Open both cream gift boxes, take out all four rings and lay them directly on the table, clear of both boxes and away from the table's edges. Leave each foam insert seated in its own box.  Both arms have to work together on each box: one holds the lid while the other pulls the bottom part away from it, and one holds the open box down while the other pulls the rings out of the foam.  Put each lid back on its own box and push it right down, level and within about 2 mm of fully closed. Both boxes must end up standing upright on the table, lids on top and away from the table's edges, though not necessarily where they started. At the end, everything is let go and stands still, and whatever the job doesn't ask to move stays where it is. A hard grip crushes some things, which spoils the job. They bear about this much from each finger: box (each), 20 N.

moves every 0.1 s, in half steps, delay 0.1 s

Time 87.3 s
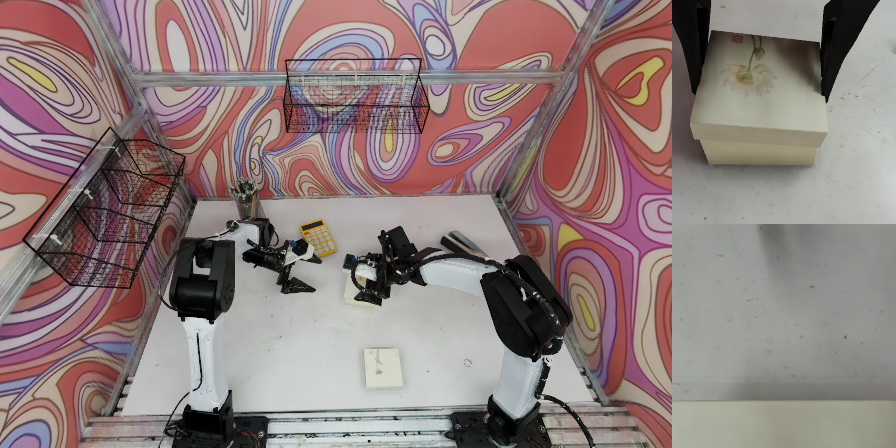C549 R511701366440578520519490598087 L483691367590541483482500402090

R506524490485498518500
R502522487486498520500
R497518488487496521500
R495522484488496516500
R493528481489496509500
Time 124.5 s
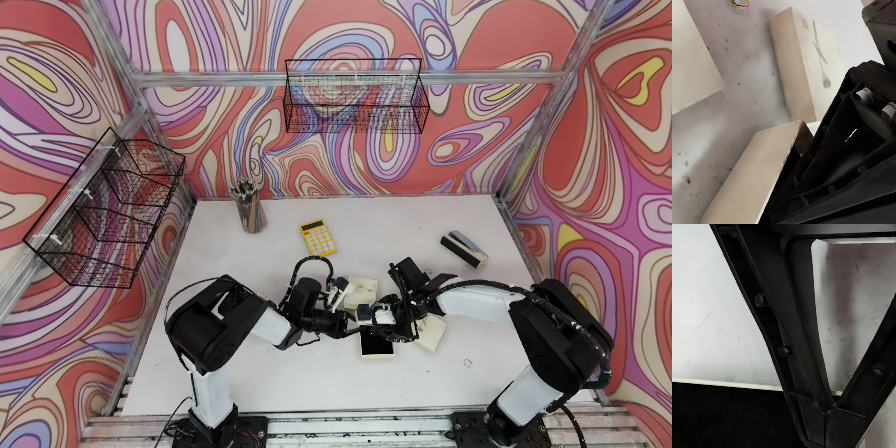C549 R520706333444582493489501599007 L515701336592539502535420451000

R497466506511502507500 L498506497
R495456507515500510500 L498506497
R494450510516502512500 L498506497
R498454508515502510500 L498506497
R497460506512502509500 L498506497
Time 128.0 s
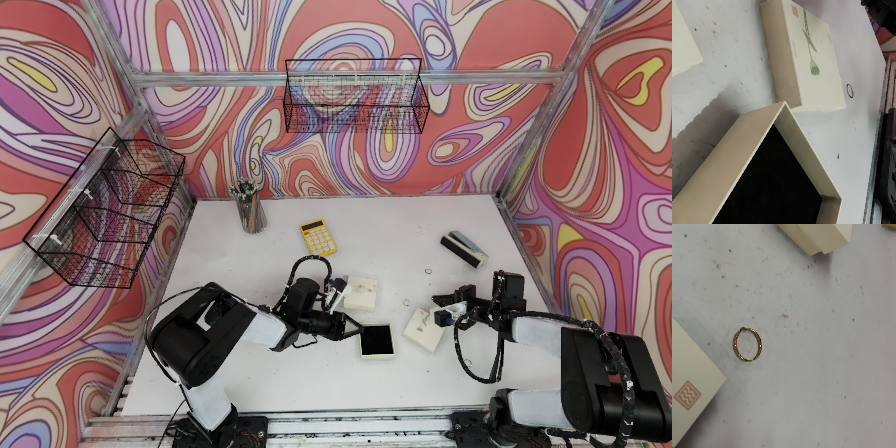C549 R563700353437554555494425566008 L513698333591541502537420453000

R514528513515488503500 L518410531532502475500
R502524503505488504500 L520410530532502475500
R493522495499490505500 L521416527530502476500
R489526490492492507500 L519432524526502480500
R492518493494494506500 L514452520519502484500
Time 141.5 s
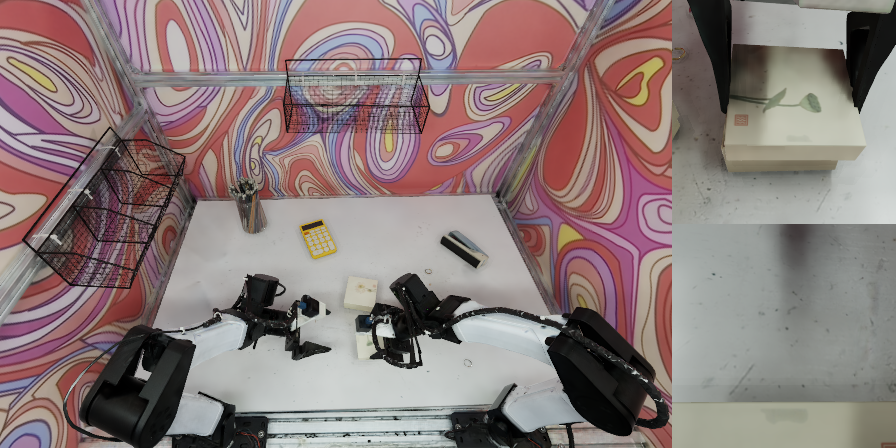C549 R516700327437578505496491599086 L492691328591541500500499400091

R522496515501510502500
R518502508500506500500
R513510502
R512518497494502501500
R511524496490502503500
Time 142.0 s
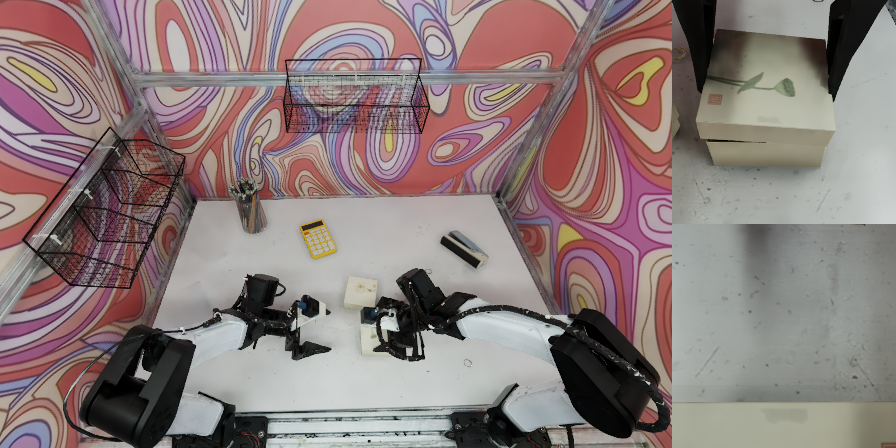C549 R519700331437577509501489599086 L492691328591541500500499400091

R510530494486500508500
R508534490483498515500
R505530488483496519500
R499524487484496521500
R492520482489494518500
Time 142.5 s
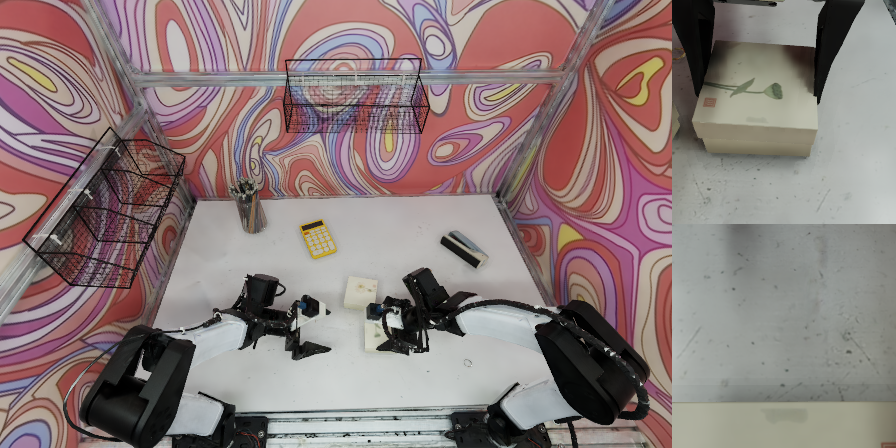C549 R522704333434575506505496600086 L492691328591541500500499400091

R489520481494492513500
R488524479495492507500
R491528480496492505500
R492526479495494503500
R497528479496494500500
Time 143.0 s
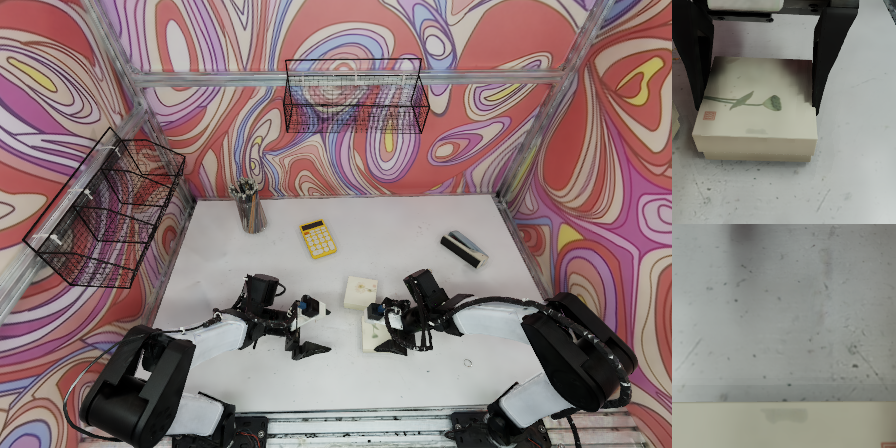C549 R520705333429571504503498600086 L492691328591541500500499400091

R500528477496496500500
R503526477495496499500
R503518477494496497500
R504510475493496495500
R504506475493496495500
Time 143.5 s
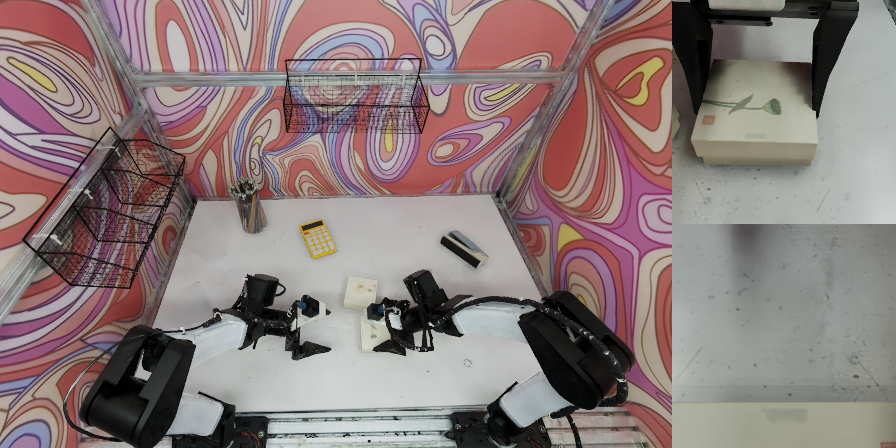C549 R519705333428569504502497600086 L492691328591541500500499400091

R504500475493496495500
R505502476495496496500
R502502480
R501502486
R499502487
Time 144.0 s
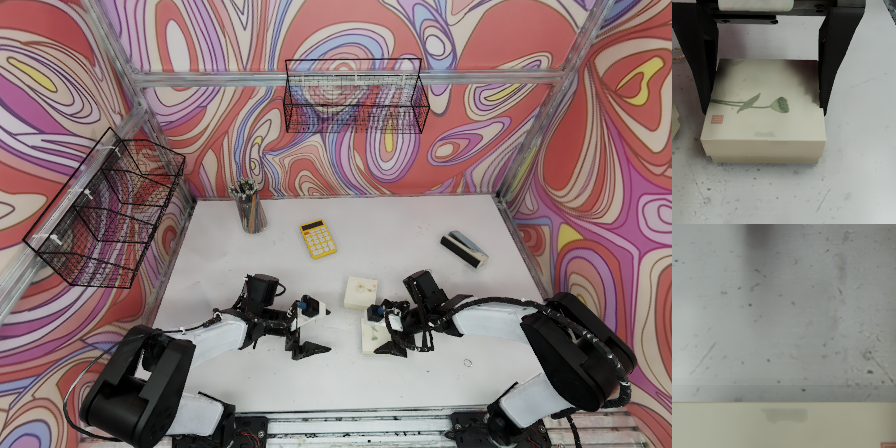C549 R519705331429570502502499600086 L492691328591541500500499400091

R500502488
R500500488
R501502490
R502502492
R501502495
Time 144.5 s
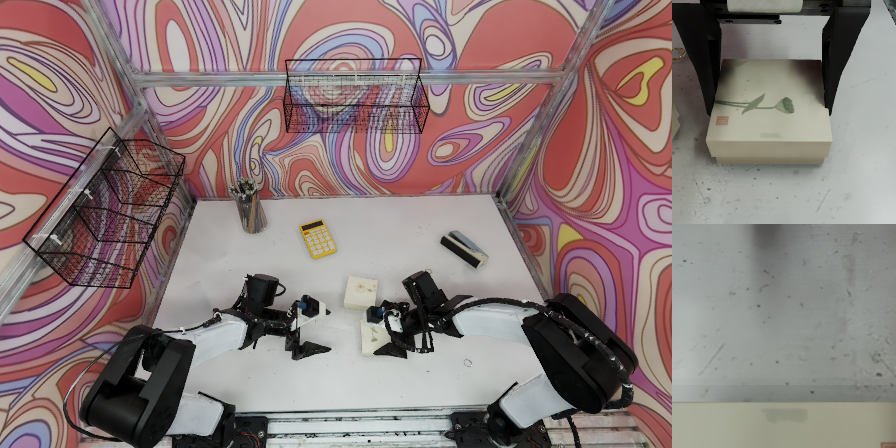C549 R519705331429571501501500600086 L492691328591541500500499400091

R501502495
R502502496
hold
hold
hold
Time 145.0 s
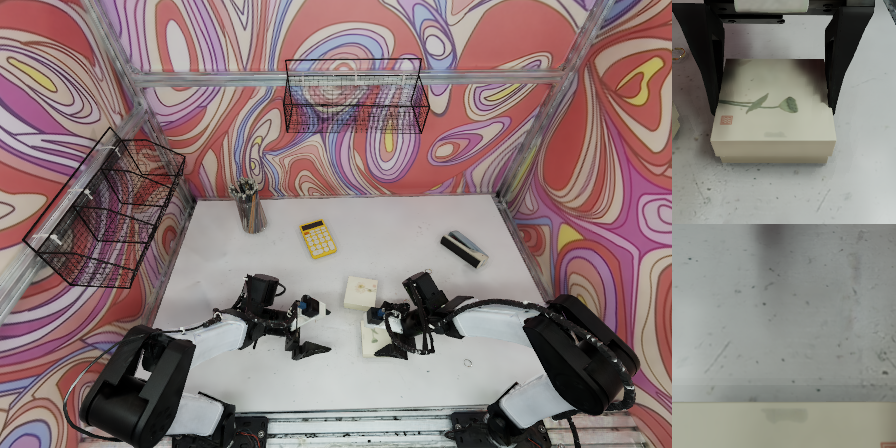C549 R519705330429571501500500600086 L492691328591541500500499400091

R500500500498502501505
R500500500498500501505
R499490503502500503500
R495478507506500506500
R493458511512500509500
R491444512517500513500
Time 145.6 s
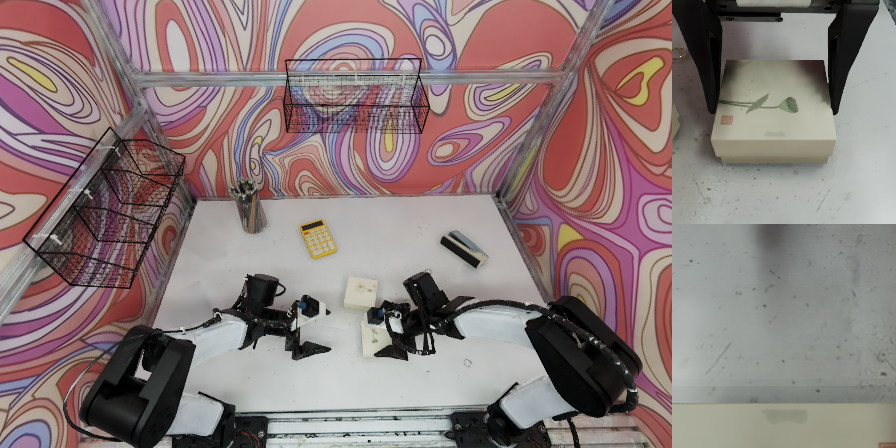C549 R519704330429570502500498600090 L492691328591541500500499400091

R492436514520500514500
R493438511519500512500
R513454506511502507500
R532466502505502504500
R549472497
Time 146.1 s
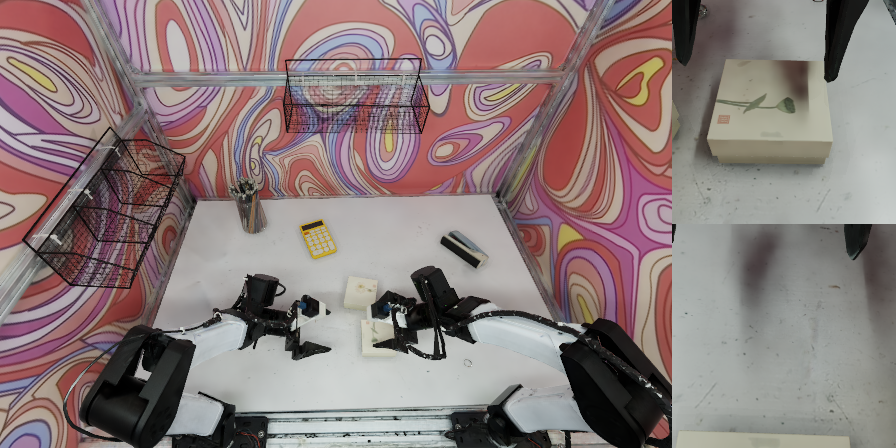C549 R519692332423563510501485599090 L492691328591541500500499400091

R561474490
R552478481495496499500
R541480479493494500500
R519488482494492501500
R507488489495494503500
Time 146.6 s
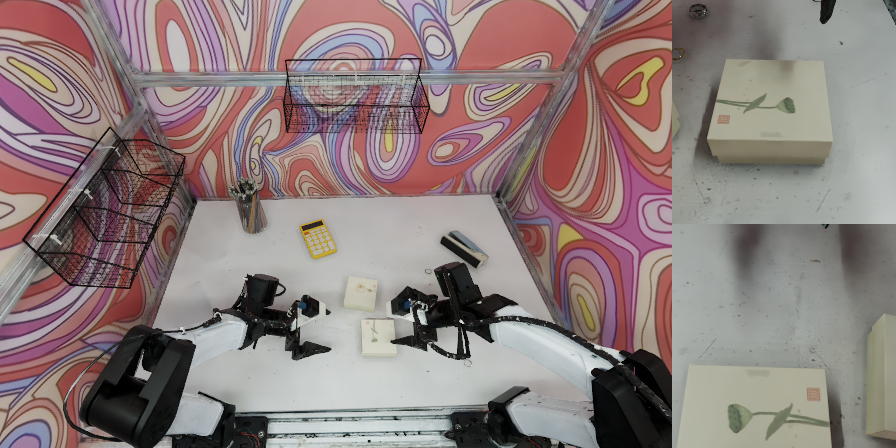C549 R529688332424564513504485599090 L492691328591541500500499400091

R497486495498494504500
R496484500499496505500
R495484503
R494482506
R496486505
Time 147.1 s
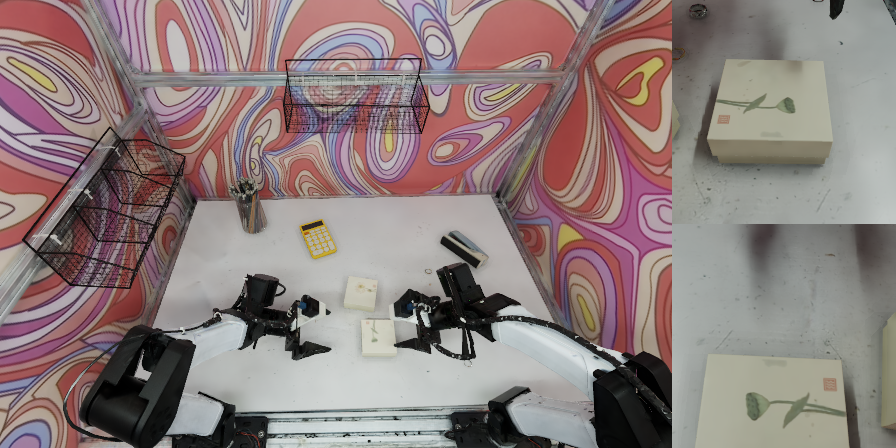C549 R530688330424564510502486599090 L492691328591541500500499400091

R497492502
hold
hold
hold
hold
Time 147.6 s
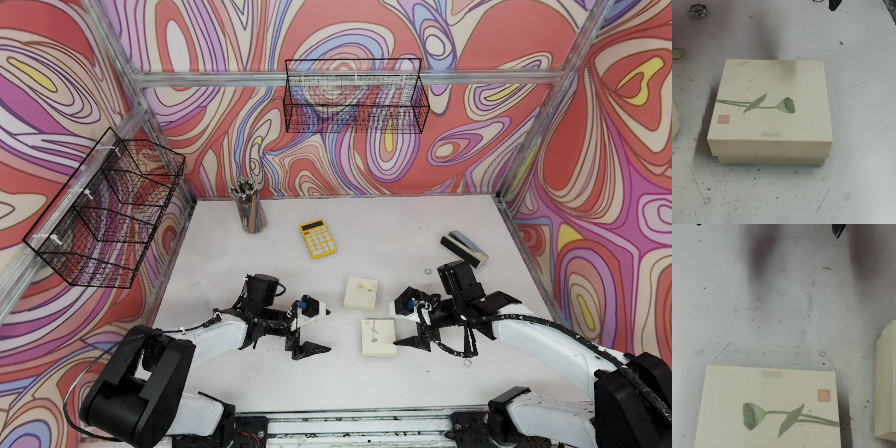C549 R529687331423563510501486599090 L492691328591541500500499400091

hold
hold
hold
hold
hold
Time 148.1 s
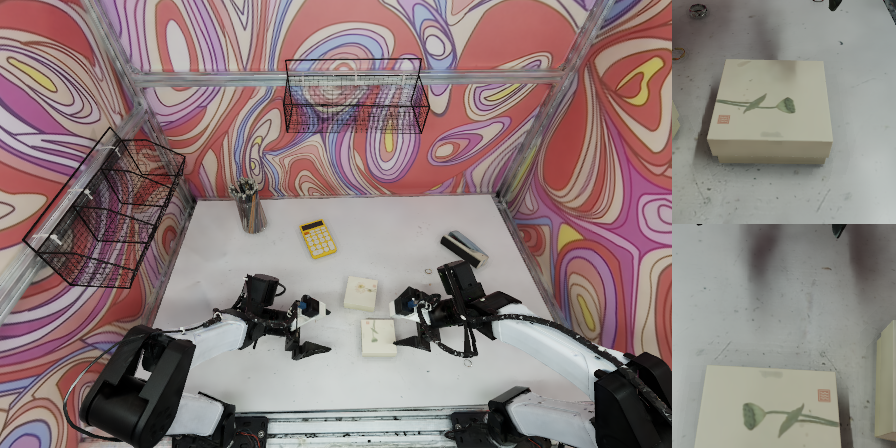C549 R529687331423563510501486599090 L492691328591541500500499400091

hold
hold
hold
hold
hold
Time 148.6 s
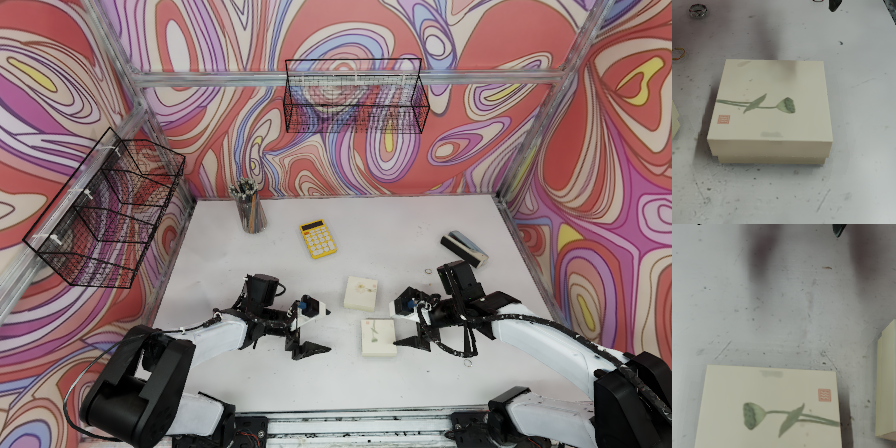C549 R529687331423563510501486599091 L492691328591541500500499400091

done
